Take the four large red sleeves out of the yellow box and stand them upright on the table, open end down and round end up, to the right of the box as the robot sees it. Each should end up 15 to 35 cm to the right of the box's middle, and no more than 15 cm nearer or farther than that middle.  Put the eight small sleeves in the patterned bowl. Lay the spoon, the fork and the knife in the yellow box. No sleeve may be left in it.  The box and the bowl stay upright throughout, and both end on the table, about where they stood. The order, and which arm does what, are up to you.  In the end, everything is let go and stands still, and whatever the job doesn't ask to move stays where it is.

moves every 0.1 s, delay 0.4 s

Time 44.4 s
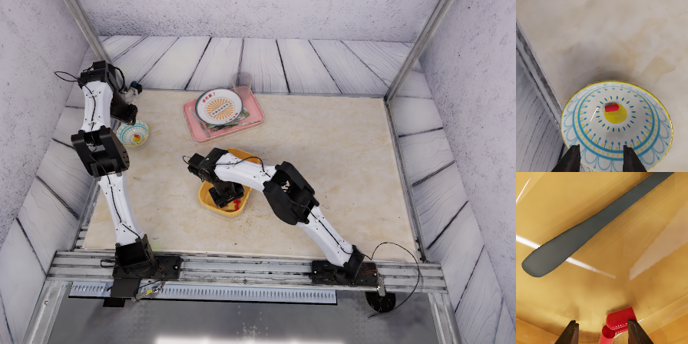C561 R480731351513599500586489550035 L384712424493598521591515461030

R508505503
R509505503
R510498503499502498500
R512490502499502497500
R515481504500503493500
R518472505502503489500
R511475509505503491500
R509486508505503491500
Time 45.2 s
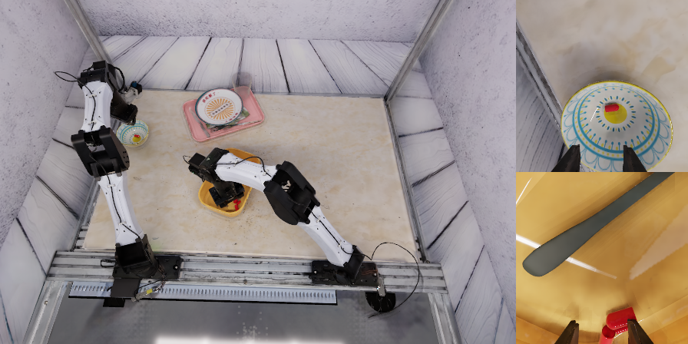C561 R480731351512599499586490550035 L384712424493598521591515461030

R511499505503503491500
R512504503502503492500
R511503501501502494500
R509501501501502495500
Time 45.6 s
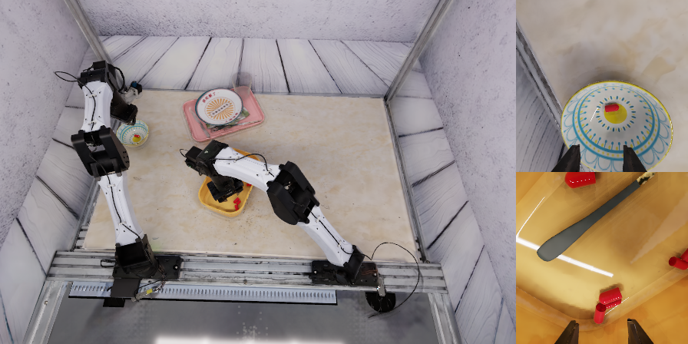C561 R480723353514599502586487549035 L384712424493598521591515461030

R508501501501502496500
R507501501501502496500
R505501501501501497500
R504501501
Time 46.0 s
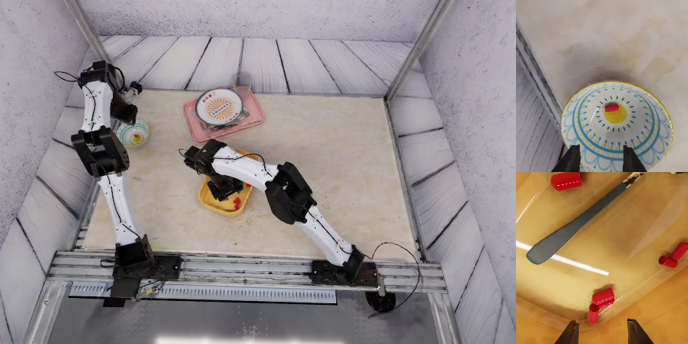C561 R481723354518598502586483548035 L384712424493598521591515461030

R502501501
hold
hold
hold
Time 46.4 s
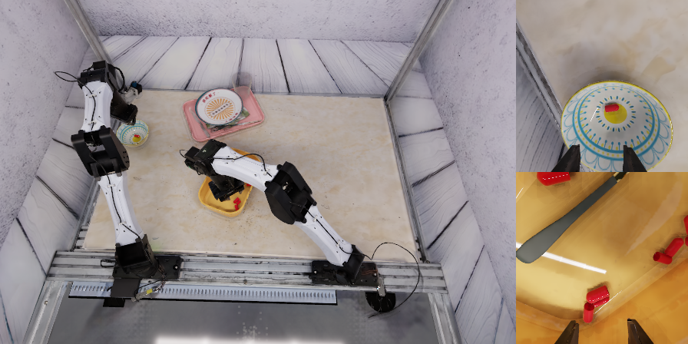C561 R482723354521598503586480547035 L384712424493598521591515461030

R499503498496501503500
R498506497492502506500
R496511496488503509500
R495515497485504512500
R496519500489503510500
R496523502494502507500
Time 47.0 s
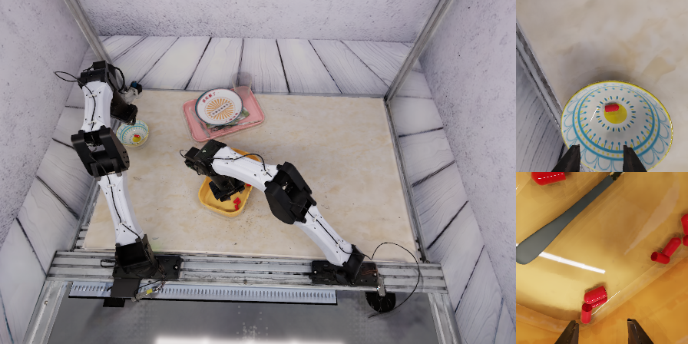C561 R482723354521598502586480546035 L384712424493598521591515461030

R497522499496500504500
R498519497497499502500
R498513497497499502500
R498508497498499502500
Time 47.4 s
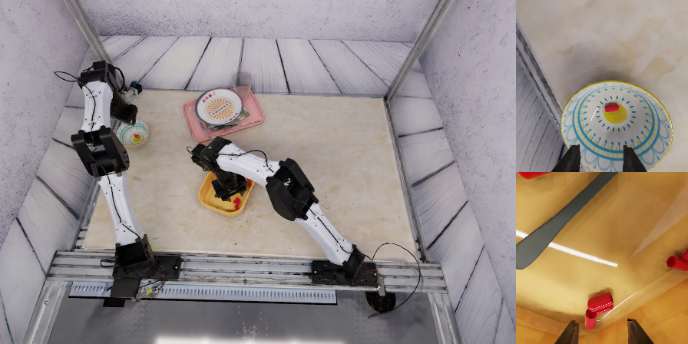C561 R483726353515599492589490544035 L384712424493598521591515461030

R498505498498499503500
R498505498498499503500
R498504498498499503500
R497502499498499503500
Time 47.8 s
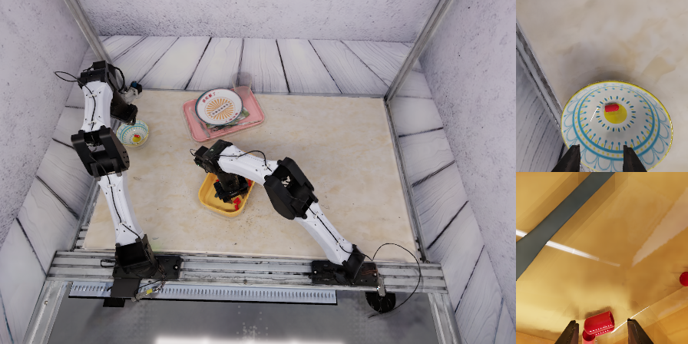C561 R484731354515598490590491543035 L384712424493598521591515461030

R497500499498499503500
R497499499
hold
hold
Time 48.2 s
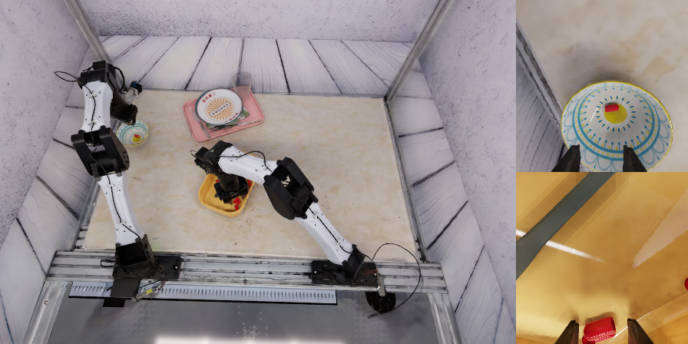C561 R484733353515598490590491543035 L384712424493598521591515461030

hold
hold
R500499500500500500495
R500499500500500500495
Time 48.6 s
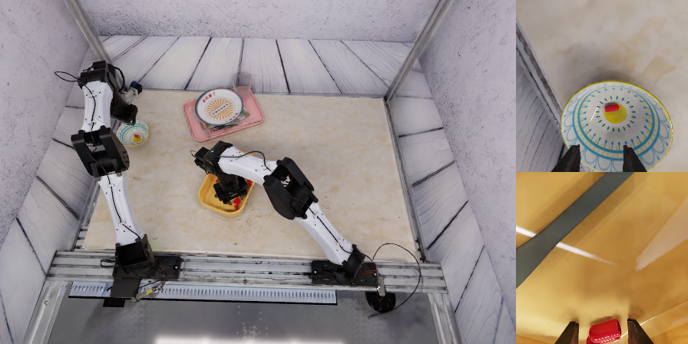C561 R483733353513599489590493544035 L384712424493598521591515461030

R501499500501500500492
R501499501501500499492
R502499501501500499492
R502498501501500499492
R502498501501500499492
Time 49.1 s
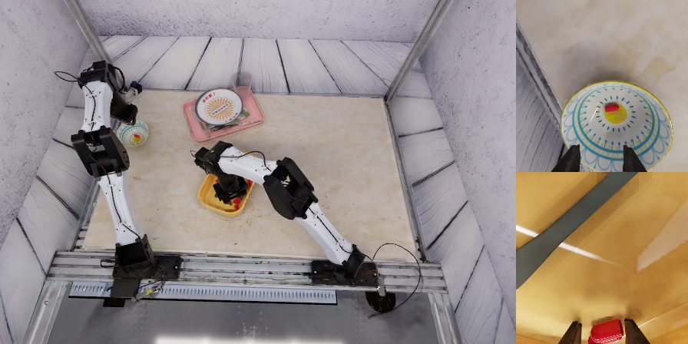C561 R483733353513599488589494544031 L384712424493598521591515461030

R502498501501500499495
R502499501501500499495
R502499501501500499506
R502498501
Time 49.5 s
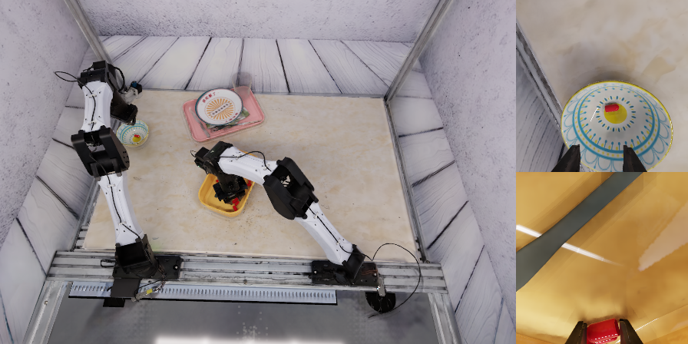C561 R482733353512599488590495544023 L384712424493598521591515461030

R502498501
R502499501
hold
hold
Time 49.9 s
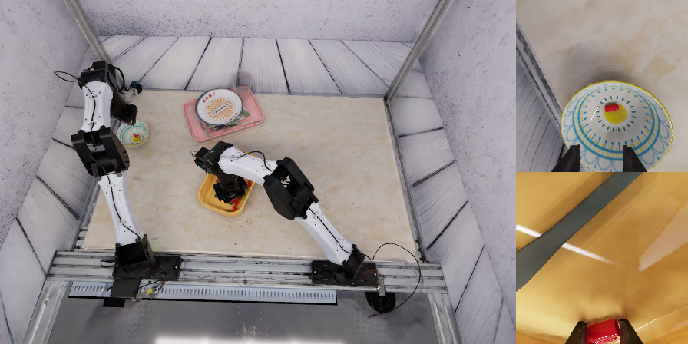C561 R482733353512599488590495544023 L384712424493598521591515461030

hold
hold
R501490498499500499500
R503480496498500498500
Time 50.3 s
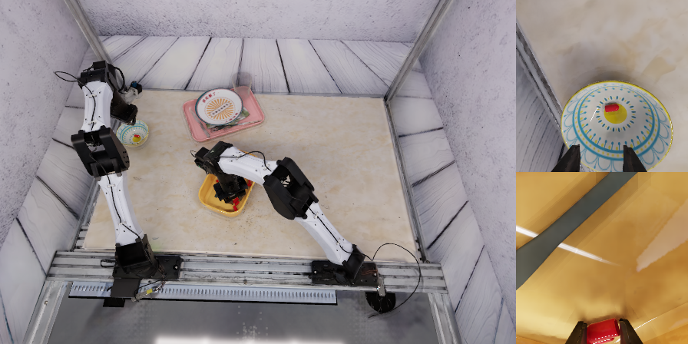C561 R483733353513599489589493544023 L384712424493598521591515461030

R504464495497500497500
R502451496497499498500
R501441503500495503500
R505439508503490507500
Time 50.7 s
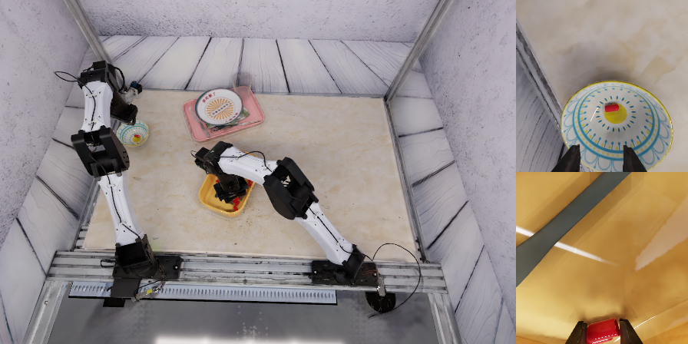C561 R484733353514598489589492544023 L384712424493598521591515461030

R530455519501479505500
R551469531500470504500
R571486540499467502500
R577498542499465501500
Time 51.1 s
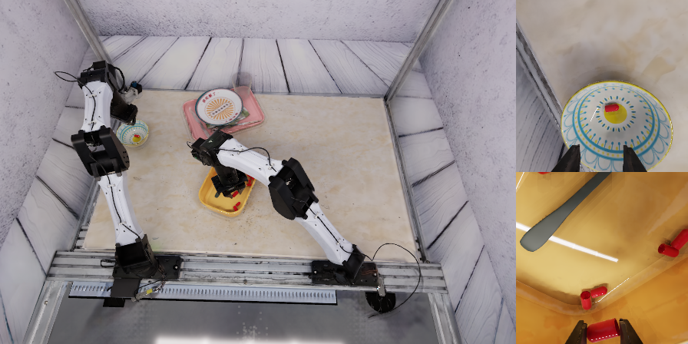C561 R483719353514598489588492546023 L384712424493598521591515461030

R573502541500464503500
R568501540501462504500
R567499539501464505500
R567498540501465504500
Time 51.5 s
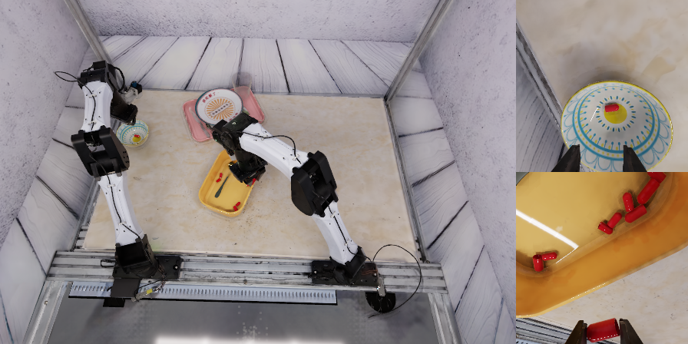C561 R502709360515598490577495564023 L384712424493598521591515461030

R561499538501468504500
R554500535501471504500
R544505533502474504500
R538510533504476504500
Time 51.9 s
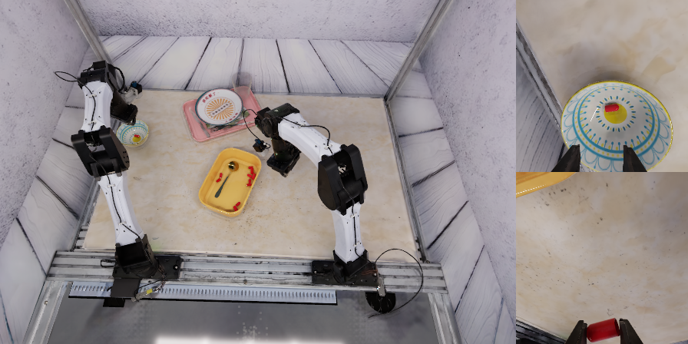C561 R530709370517598491556498583023 L384712424493598521591515461030

R528524529505483503500
R520535526505490503500
R508538519504495503500
R500538515504498503500
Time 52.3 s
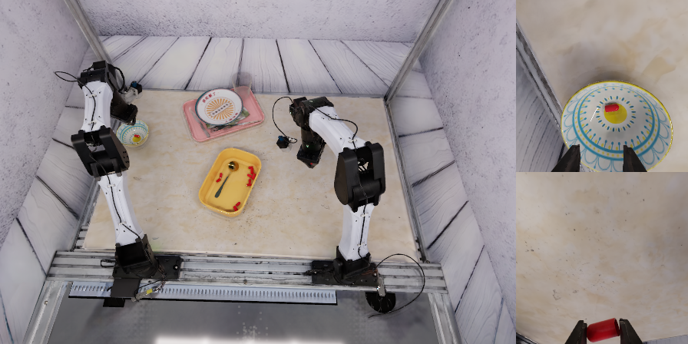C561 R549709378517598493538499592023 L384712424493598521591515461030

R495537511502498503500
R495537507500499503500
R495533507500499503500
R495529506
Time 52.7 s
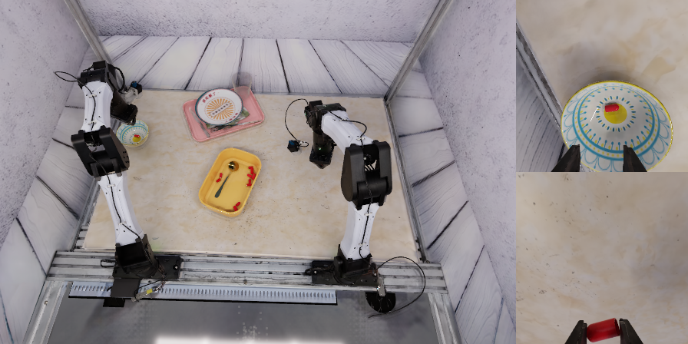C561 R559717382518598497529498596023 L384712424493598521591515461030

R495525506500499503500
R495523506
R496522505498499502500
R496522503497499502500
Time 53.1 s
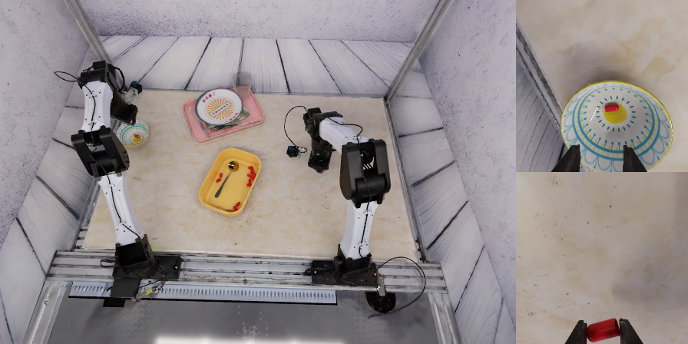C561 R559725382518598497528498596023 L384712424493598521591515461030

R496518502498499502500
R496515503498499503500
R496512503
R496511503
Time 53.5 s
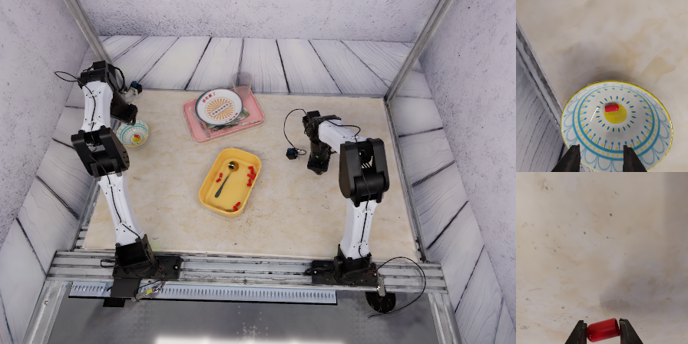C561 R559729382518598498528497596023 L384712424493598521591515461030

R496511503
R496511503
R497510503
R497506503
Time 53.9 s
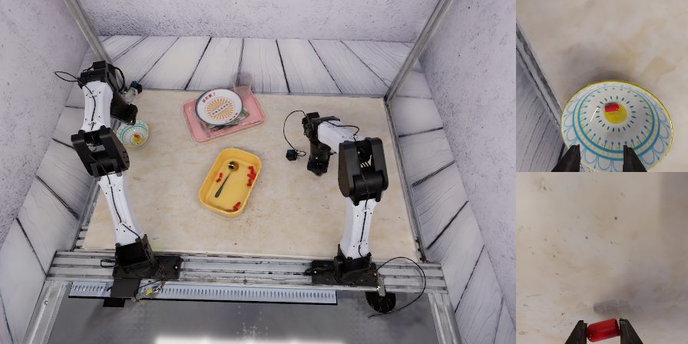C561 R559730382518598497528498596023 L384712424493598521591515461030

R497502503
R498499503
R498499503
R498499502
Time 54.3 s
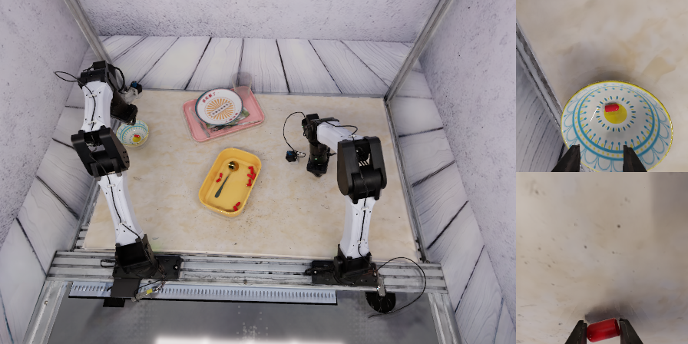C561 R559733382517598495527500596023 L384712424493598521591515461030

R498499502
hold
hold
hold
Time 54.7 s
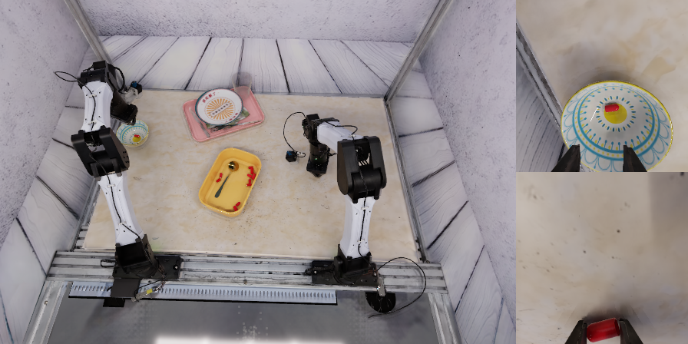C561 R559733382516599495527500596023 L384712424493598521591515461030

hold
hold
R501500499500500499514
R501500499500500499512
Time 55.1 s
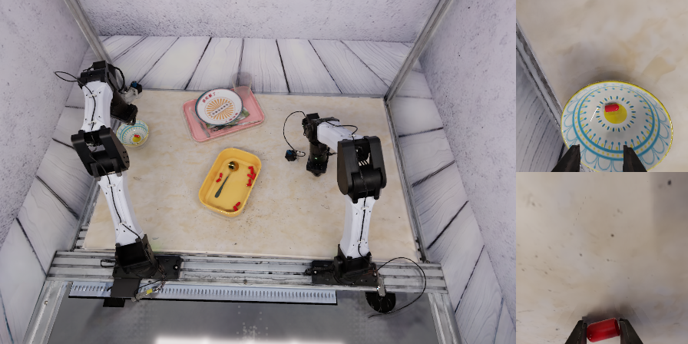C561 R558733383515599496527500596023 L384712424493598521591515461030

R501500499500500499508
hold
hold
hold
hold
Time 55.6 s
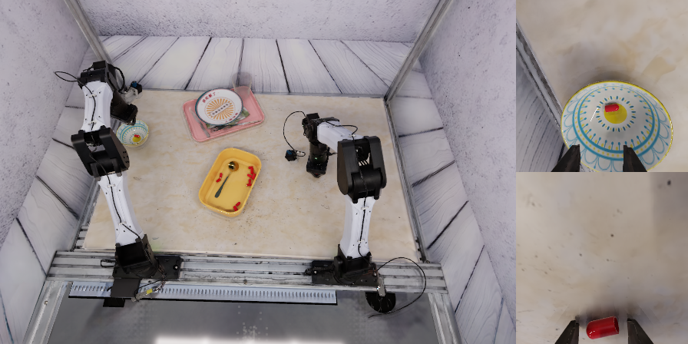C561 R558733383515599496527500596035 L384712424493598521591515461030

hold
R500491500500501500500
R500483500
R498480507508508502500
R496479515517515504500
R495478518526524509500
R494476520533529513500
R493476521537533517500
R493475522539535521500
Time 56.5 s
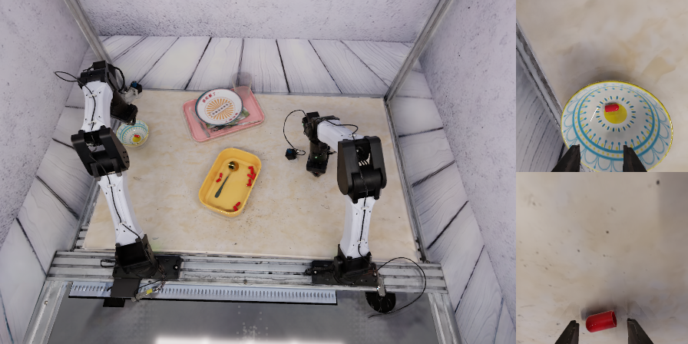C561 R558731383515599497530498595035 L384712424493598521591515461030

R492474524539535526500
R493472525540535529500
R493469526539533532500
R492468525539531534500
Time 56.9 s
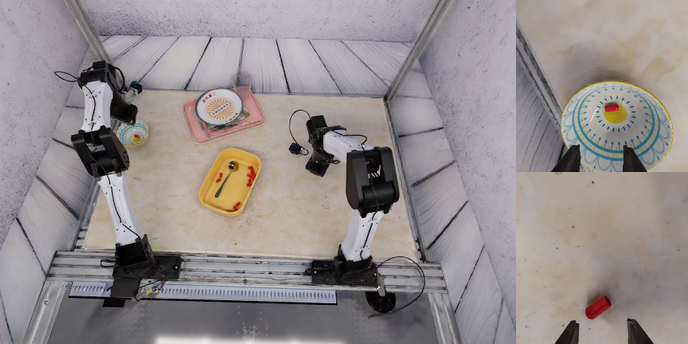C561 R558728383511598515550482585035 L384712424493598521591515461030

R493468522537528536500
R494468519536525536500
R496472516531520532500
R496473514527516528500
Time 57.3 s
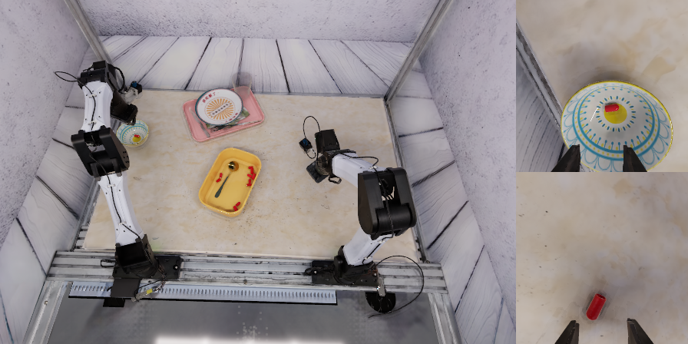C561 R558726382502589545581473551035 L384712424493598521591515461030

R497478511521511520500
R499482508516507514500
R499481510513504509500
R498479511511502506500
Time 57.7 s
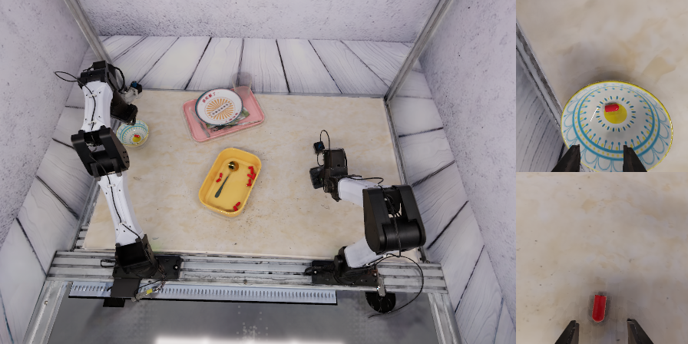C561 R558727380494576565596488524035 L384712424493598521591515461030

R497479512511501505500
R497480511510501504500
R497481511509500503500
R498482509509500503500
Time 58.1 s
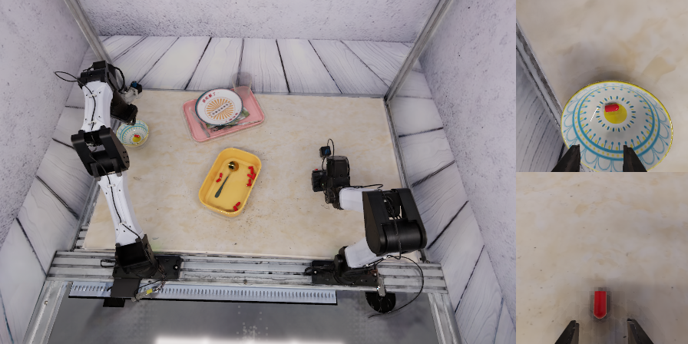C561 R558728379492571570599496515035 L384712424493598521591515461030

R498484508508500503500
R499489506506500502500
R500495504
R500499501
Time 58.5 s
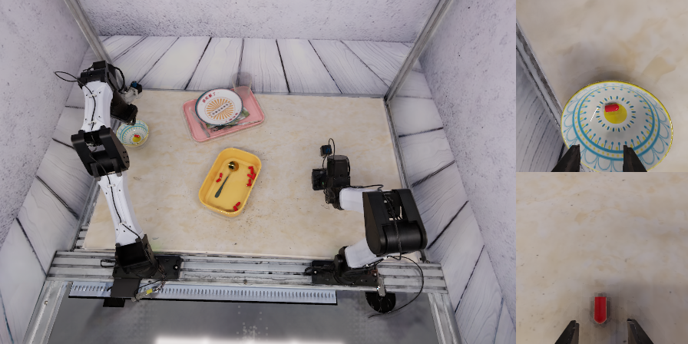C561 R558726380491568572599498514035 L384712424493598521591515461030

R500501500
R500502499
hold
hold
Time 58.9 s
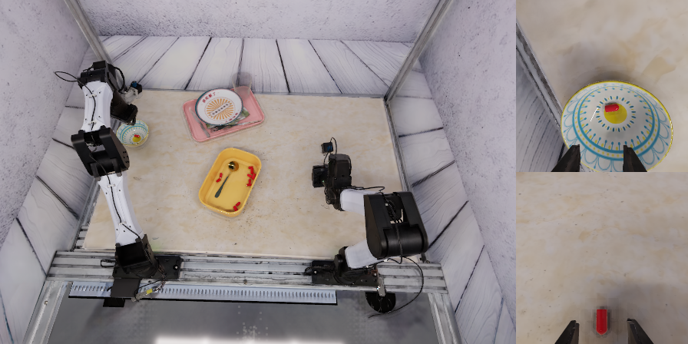C561 R558722382490563577599499514035 L384712424493598521591515461030

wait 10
R500499502503500500500
R500498506507501501500
R498493511515501502500
R497488516522502504500
R497490516523502504500
R497491515523502504500
R497494511519501503500
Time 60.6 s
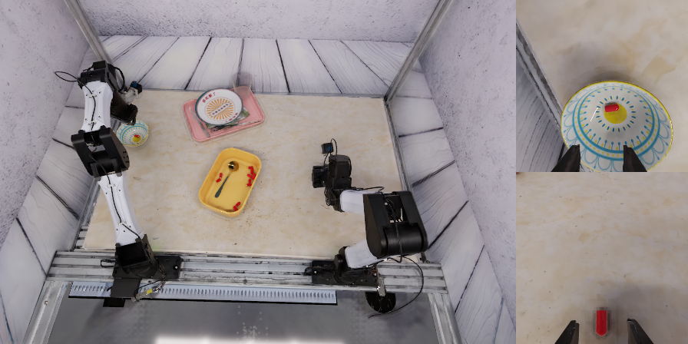C561 R558723382489561578599499514035 L384712424493598521591515461030

R497496507515501502500
R497495507511500501500
R497497506508500501500
R498502504505500500500
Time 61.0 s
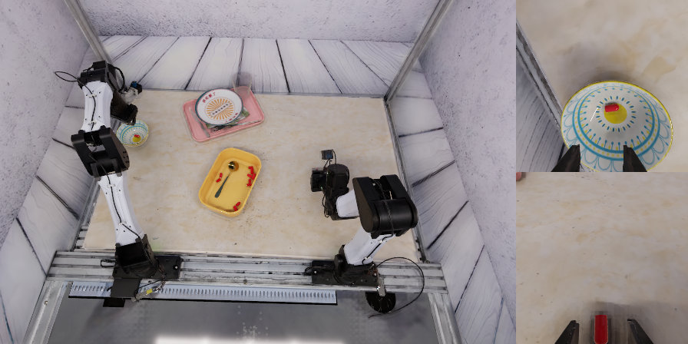C561 R558728383490553584599500513035 L384712424493598521591515461030

R499508501502500500500
R499505501
hold
hold
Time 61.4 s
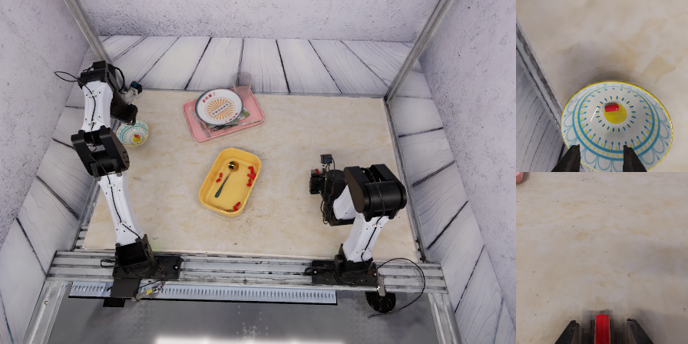C561 R557731383489548587599499512035 L384712424493598521591515461030

hold
hold
hold
hold
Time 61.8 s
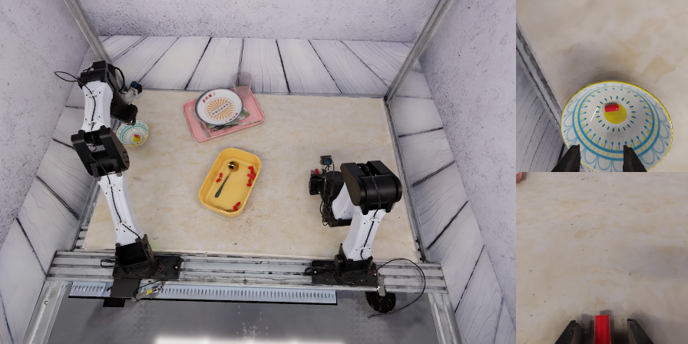C561 R557733384489546588599499512035 L384712424493598521591515461030

R499501499
R500501499
R500501499
R500502499
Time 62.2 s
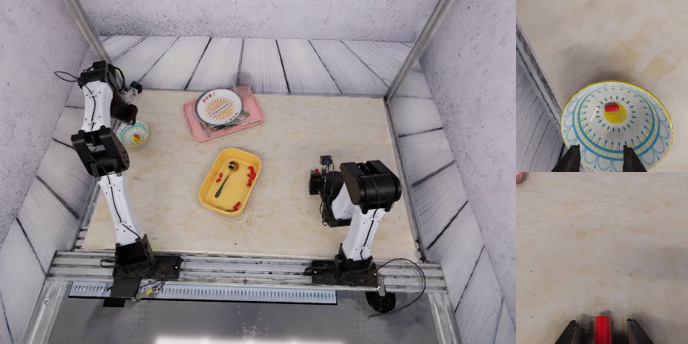C561 R557733384489546588599499512035 L384712424493598521591515461030

hold
hold
hold
hold
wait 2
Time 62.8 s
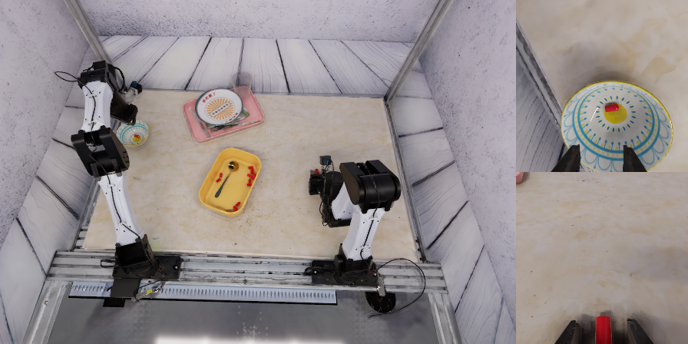C561 R557733384489545588599499512035 L384712424493598521591515461030

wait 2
R500501499499500500495
R500501499499500500495
R500501499499500500492
R501501499499500500492
R501501499499500500492
R501501499499501499492
R501501499499501499492
